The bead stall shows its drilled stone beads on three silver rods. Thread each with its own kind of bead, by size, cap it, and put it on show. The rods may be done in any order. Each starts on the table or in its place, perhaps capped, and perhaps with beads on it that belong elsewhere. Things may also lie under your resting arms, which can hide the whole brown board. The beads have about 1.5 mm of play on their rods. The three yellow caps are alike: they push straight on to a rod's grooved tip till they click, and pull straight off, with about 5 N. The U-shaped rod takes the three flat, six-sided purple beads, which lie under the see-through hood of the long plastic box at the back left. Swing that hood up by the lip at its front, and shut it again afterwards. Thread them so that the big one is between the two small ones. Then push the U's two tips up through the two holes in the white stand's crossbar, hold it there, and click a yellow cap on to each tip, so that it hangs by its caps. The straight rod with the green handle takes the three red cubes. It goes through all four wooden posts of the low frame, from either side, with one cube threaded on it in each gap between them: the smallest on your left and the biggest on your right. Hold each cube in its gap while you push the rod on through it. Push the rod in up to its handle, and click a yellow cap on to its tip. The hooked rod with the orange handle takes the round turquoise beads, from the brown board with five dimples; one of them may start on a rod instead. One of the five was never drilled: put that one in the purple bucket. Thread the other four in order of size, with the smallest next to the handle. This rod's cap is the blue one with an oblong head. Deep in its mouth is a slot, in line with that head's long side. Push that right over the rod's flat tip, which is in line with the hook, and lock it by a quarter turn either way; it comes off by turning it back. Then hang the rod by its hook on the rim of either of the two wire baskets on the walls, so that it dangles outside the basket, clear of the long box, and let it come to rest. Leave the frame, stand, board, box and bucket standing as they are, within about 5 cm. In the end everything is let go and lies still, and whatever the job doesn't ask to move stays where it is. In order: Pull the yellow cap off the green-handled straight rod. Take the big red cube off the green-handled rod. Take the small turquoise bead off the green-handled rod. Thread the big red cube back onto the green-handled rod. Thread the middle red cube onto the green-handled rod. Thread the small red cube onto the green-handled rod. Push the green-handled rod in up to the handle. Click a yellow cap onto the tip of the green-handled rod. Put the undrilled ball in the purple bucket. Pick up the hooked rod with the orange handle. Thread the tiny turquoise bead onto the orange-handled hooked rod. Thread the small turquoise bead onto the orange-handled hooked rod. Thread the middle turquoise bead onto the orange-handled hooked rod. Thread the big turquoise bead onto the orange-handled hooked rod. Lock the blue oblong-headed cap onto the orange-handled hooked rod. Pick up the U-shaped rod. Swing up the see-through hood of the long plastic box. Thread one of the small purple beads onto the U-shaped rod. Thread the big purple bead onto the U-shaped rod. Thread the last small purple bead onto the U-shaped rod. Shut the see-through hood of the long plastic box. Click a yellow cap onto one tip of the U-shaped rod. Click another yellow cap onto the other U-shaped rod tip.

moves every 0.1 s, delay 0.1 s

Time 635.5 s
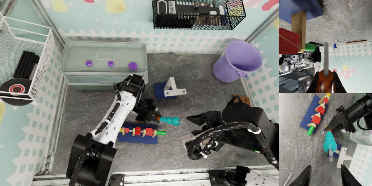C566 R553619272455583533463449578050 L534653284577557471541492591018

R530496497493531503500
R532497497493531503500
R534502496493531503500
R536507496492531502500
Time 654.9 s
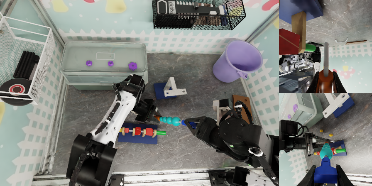C566 R552618273460575552576559472033 L534653284576558471541492591018

R495506503
R497504502
R498502502
hold
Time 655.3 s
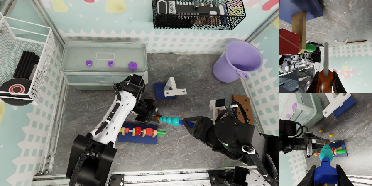C566 R551620274460575552575559472033 L534653284576558471541492591018

hold
hold
R500500500504493497490
R500500500508487494490
R500499500512481492490
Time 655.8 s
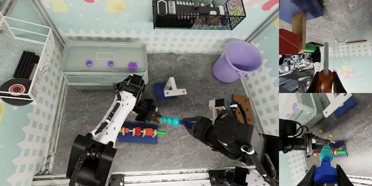C566 R551620274460575552576559473033 L534653284576558471541492591018

R500497500514478492490
R499497500515476491490
R499496499515476491490
R499496499515475491490
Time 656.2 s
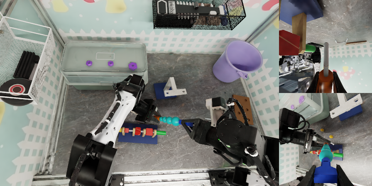C566 R551620274455572553584554497033 L534653284576558471541492591018

R499496499515475491490
R499496499516475491490
R499496499516475491490
R499496499516475491490
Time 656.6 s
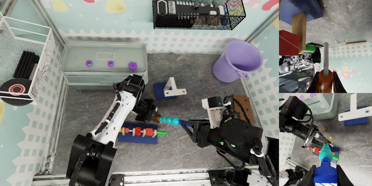C566 R551620274450568553586545524033 L534653284576558471541492591018

R499496498516474491490
R499496498516474491490
R499496498516474491490
R499496498516475491490
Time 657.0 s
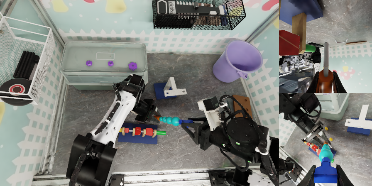C566 R551620275444566550581532549033 L534653284576558471540492591018

R499495498516475491490
R499496497517475491490
R499496497517474491490
R499496497517474491490
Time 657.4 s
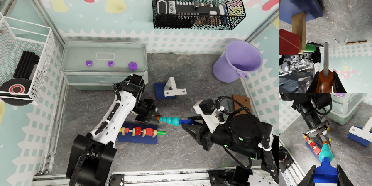C566 R550620275439564546570517570033 L534653284576558471540492591018

R499496497516474492490
R499497497516475492490
R499497497516475492490
R502494496512481494490
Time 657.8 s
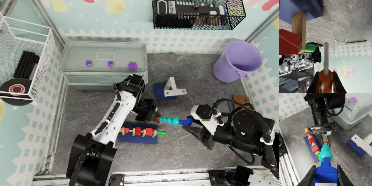C566 R550620275434563541553500585033 L534653284576558471540492591018

R504491494508487497490
R504491495504493499490
R504491495502496500490
R504492495
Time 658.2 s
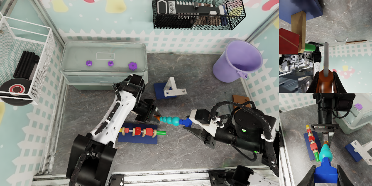C566 R550619275432563538542491590033 L534653284577557471540492591018

R504492495
R504492496
R504492496
R504492496
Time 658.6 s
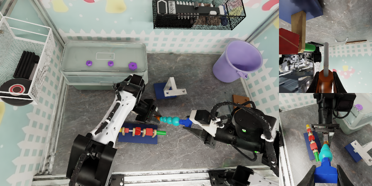C566 R550619275432563538541490590033 L534653284577557471540492591018

R503493497
R502495497 L498501501
R502496498 L497502502
R501496499 L496503502
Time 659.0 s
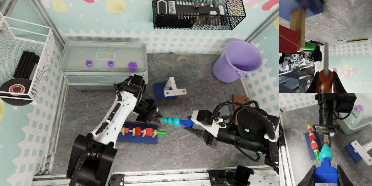C566 R551618274432563537541491591033 L535652283577556470541492591018

R501496499 L496503503
R501497499 L497503503
R501497499 L497503503502499502490
R501497499 L497503503502499502490
R499500500 L497503503502499503490
R498502500 L497503503502499502490
R498502500 L496503503502499502490
R498502500 L497503503502499502490
R498502500500500500519 L497503503
R498502501500500500519 L497503502
R498502501501500500518 L497503502
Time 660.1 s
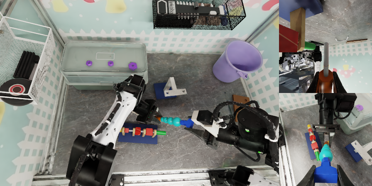C566 R551618274432563537541491591042 L534653284577558471540492591018

R496503502 L503498498
R495506503 L507495496499502497490
R496506504 L507494496499502497490
R496506504 L506494497499501497490
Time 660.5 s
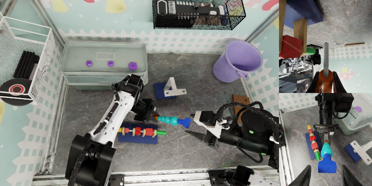C566 R551617273431562538541490591051 L532654285575560473539492592018

R507497497 L506494497499501497490
R519486490 L504494498
R519485489 L503495499
R528491494498501497476 L502496500
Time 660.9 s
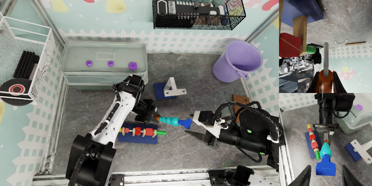C566 R553617273432563538541490591051 L533654284576559472540492591018

R535501500495501494476 L501497500
R542513503492502491487 L500498501
R531511497493500493500
R529512493493498493500 L499495502505502501490
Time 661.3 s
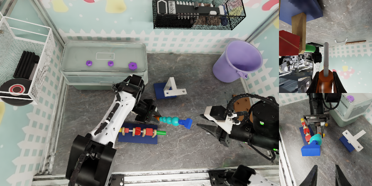C566 R562618276437567540546490588028 L534653284577558472540492591018

R530514494493497493500 L499493503510504502490
R538517497492499492500 L498491504514505502490
R528513495493498494500 L497494503513505503490
R527517492492497494500 L495494504515505504490
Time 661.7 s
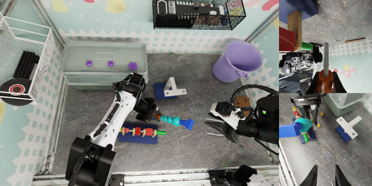C566 R574623279446575538549491587028 L535650285577559474542486590018

R528521493491497494500 L495494506517506505490
R536526496490499493500 L495493507519506505490
R526522494491498494500 L496495506516505505490
R524523492491496494500 L496495508516505505490
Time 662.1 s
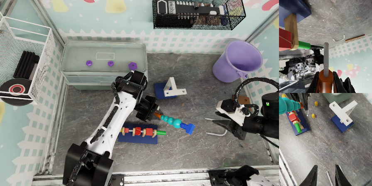C566 R583627281451579537551492586028 L534648286575562477546476586018

R525523493491496494500 L496495510517505505490
R533528495490498494500 L496493512520506506490
R524522494491498495500 L495495509517505505490
R523522493491497496500 L496493511518505505490
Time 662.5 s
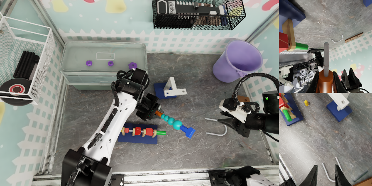C566 R595634283459585533553493584028 L535645288573566482551466579018

R524522494491498495500 L496493512519505505490
R532527495489499494500 L497491515521506506490
R524523494490499496500 L497493513518504505490
R524523494491499495500 L498491514519504505490
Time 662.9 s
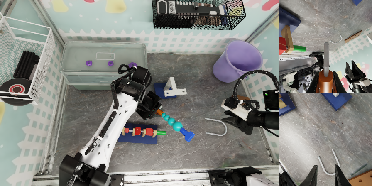C566 R603641285465589528554495584028 L535642289570570488555457571018

R526525494491499494500 L497491515519504505490
R532529496490501492500 L499489519522505506490
R524523495491500494500 L498490517519504505490
R524523496491500493500 L498490518520504505490
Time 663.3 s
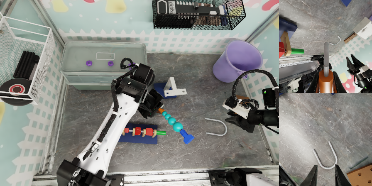C566 R612648286472593523556497583028 L535639291568573493560450563018

R526525497491500492500 L498489519521504505490
R532531498489502491500 L499486521524504505490
R524526496491501493500 L499488518520503504490
R522527496490502492500 L499486520522503505490
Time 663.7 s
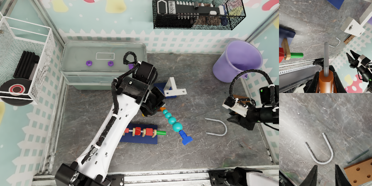C566 R620655288479596518557497582028 L535637293566575498563446555018

R522529496490503490500 L500485524523503505490
R525534496488504489500 L501483526526503505490
R521541494487505489500 L501480529528503505490
R515543494488505490500 L501477531530504506490
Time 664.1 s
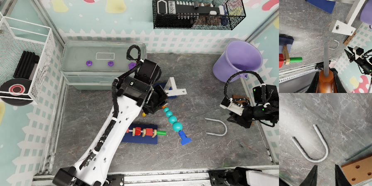C566 R627666290490599511559497581028 L536633296564577506568440543018

R509537494491504492500 L501477530528503505490
R505522494494503495500 L502475533531503506490
R501508495496502497500 L502474535533503507490
R500501495497501499500 L504469538536503507490
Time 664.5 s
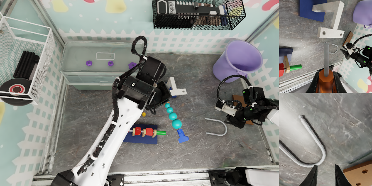C566 R631676290499600505562497579028 L537628300561577517572437527018

R498501492496501500500 L504464541538502507490
R498501491495501501500 L504462543539501507490
R497501490495501501500 L504460545540500507490
R497501490495501501500 L504458546540500507490
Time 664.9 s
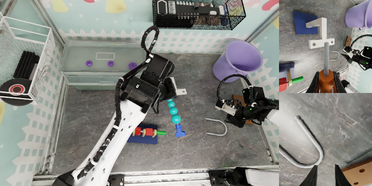C566 R632676291500600506562495578028 L539623306558575532578437507018

R497501491496500501500 L505456547541499507490
R498501494497500501500 L505454548542498507490
R499501496 L506454548542496507490
L506453549542495507490
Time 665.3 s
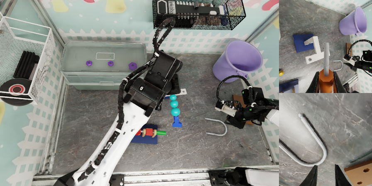C566 R631676289500600502562498578028 L542616313555568549582444487018

L506452550542493507490
L505453551541492507490
L505454552541491507490
L506457553541489507490
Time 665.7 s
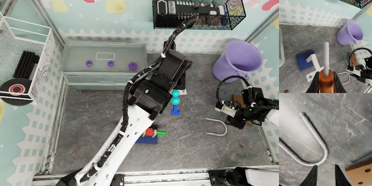C566 R631676288500600501563499578028 L544607321551556566585456471018

L507460554540488507490
L507463552539486506490
L505464551539484506490
L504466550538482505490
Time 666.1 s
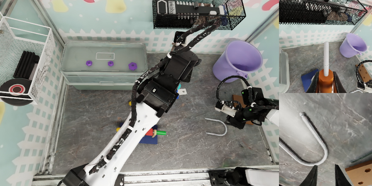C566 R631676288500600501563499578028 L548600331545538580589473463018

L503467548538480505490
L502470545536479504490
L499471541533479502490
L495471534529480500490
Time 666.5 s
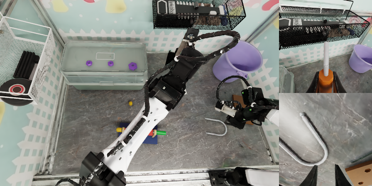C566 R631676288500600501563499578028 L552597341537522590593489464018

L491470529523483498490
L488466524519486496490
L487464520517488494490
L487466518515489493490
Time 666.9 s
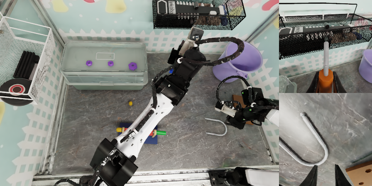C566 R631676288499600501563499578028 L555598348529510595596500471018

L487472518513489494490
L487478520512489495490
L486482521511489495490
L485483518510490495490
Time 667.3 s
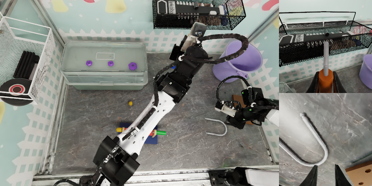C566 R631676288499600501563499578028 L555594350529506596596499471018

L484482515510490495490
L485480512510490495490
L486479511510491495490
L486479510510491494490
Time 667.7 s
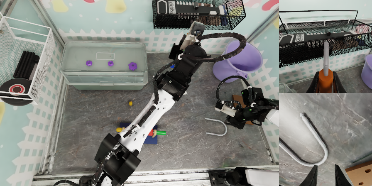C566 R631676288499600502563499578028 L555595352528506596596500472018

L486481510510491495490
L487482509509491495490
L489483507508493495490
L493483504507495495490
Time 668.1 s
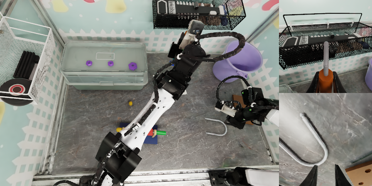C566 R631676288499600502563499578028 L553594354524503597597501476018

L496484500506498496490
L499487499504499496490
L501492499502501498490
L501497499
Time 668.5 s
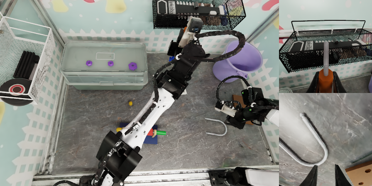C566 R631676288499600502563499578028 L551590355519497598598498481018

L502500499
L502503499
L501503499
L501503499
L501503499
L501503499
L501503499
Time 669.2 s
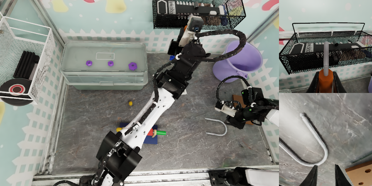C566 R631676288499600502563499578028 L551589355519495598598498481018

L500503499
L500503500
L500503500
L500503500
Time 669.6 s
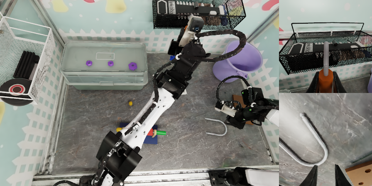C566 R631676288499600502563499578028 L551589355520496598598498480018

L499502500
hold
hold
hold
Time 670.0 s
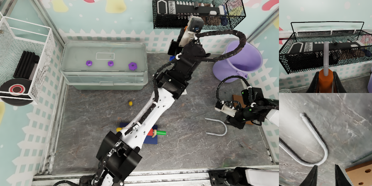C566 R631676288499600502563499578028 L551590355520496598598498480018

hold
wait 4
L500498509
L500499519500499500490
L500498529
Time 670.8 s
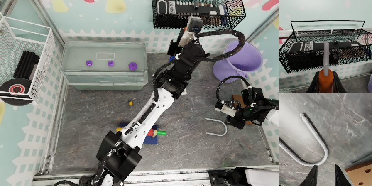C566 R631676288499600502563499578028 L551590355520497598598498480018

L502501535500498501490
L504509535498499502490
L507513534497500503490
L507514523496501503490
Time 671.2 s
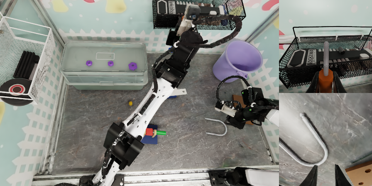C566 R631676288499600502563499578028 L549587365517494598598497483018

L507513513497501503490
L506512505497501503490
L507514503
L506518504
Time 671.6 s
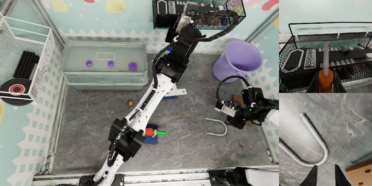C566 R631676288499600502563499578028 L550589369517498598599499483018

L506518504
L506518504
L504508502
L503505502504500498490
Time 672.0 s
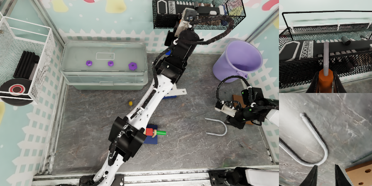C566 R631676288499600502563499578028 L550596370518501598598500482018

L503502501504500498490
L502498501504500498490
L502496500504500497490
L502499500504500498490
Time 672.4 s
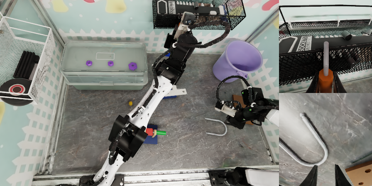C566 R631676288499600502563499578028 L551599371518501598598500482018

L501502501503500498490
L501503501
L501503500
L501503500
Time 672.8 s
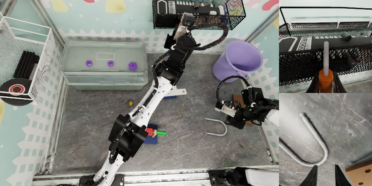C566 R631676288499600502563499578028 L551599371518498598598499482018

L501503500
L501503500
L501503500
L501503500
L501503500
L501503500
L501503500
L501503500
L501503500
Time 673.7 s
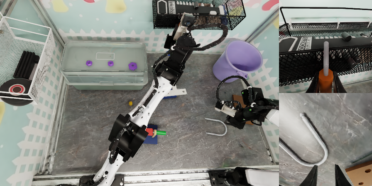C566 R631676288499600502563499578028 L551599371518497598598499482018

L501503500
L501503500
L501503500
L501503500
L501502500
L500503500
L500503500
L500503500
L500503500
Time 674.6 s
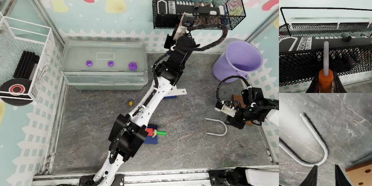C566 R631676288499600502563499578028 L551599371518497598598499482018

L500502500
L500502501
L500501502
L500502502499500501520
L501501502499500501520
L501501501499500501517
L501499501
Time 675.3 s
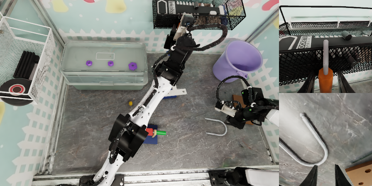C566 R631676288499600502563499578028 L551600371518498598598499482036

L501497501
L501496501
L499497489
L498498478
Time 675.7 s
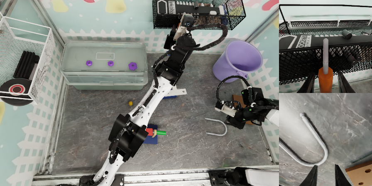C566 R631676288499600502563499578028 L551600371518499598598499482036

L496499479
L495484475504500497500
L494472474507500495500
L491473473506499495500
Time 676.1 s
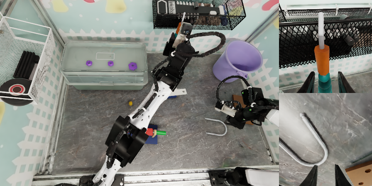C566 R631676288499600502563499578028 L551607366518504598598502482036

L492473480506499495500
L494477483506499496500
L494483485505499497500
L494488484504499498500
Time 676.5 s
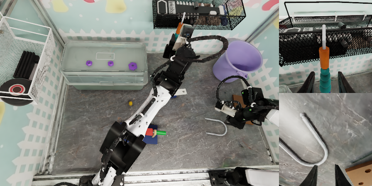C566 R631676288499600502563499578028 L550604361518501598598500482036

L495486484503499497500
L495483485504500497500
L494481485504500497500
L493483485504499497500
